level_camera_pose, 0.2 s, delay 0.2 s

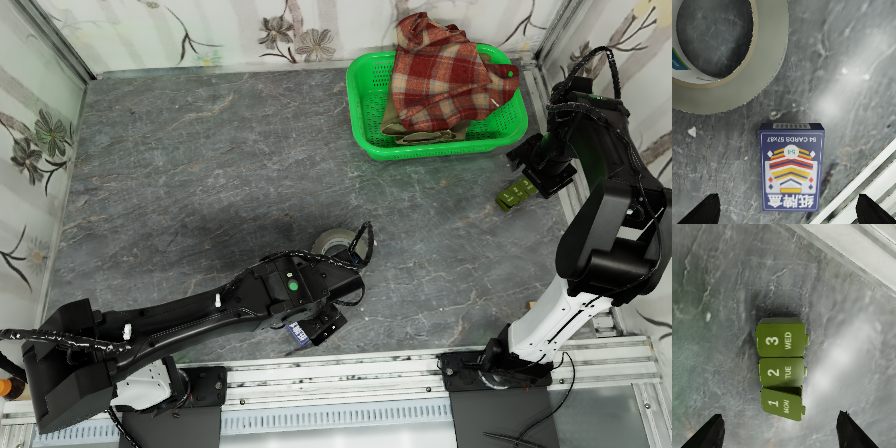R 392 779 397, 6 100 5, 55 0 -83, 69. L -45 781 137, 10 99 9, 63 1 -78, 85. Camera 865, -1 93 36, 100 1 0
R598695349506600505555500417069 L489695284510599509563501422085

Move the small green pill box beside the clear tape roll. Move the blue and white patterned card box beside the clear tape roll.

R598695349506600505555500417070 L485696281506600505563500422086
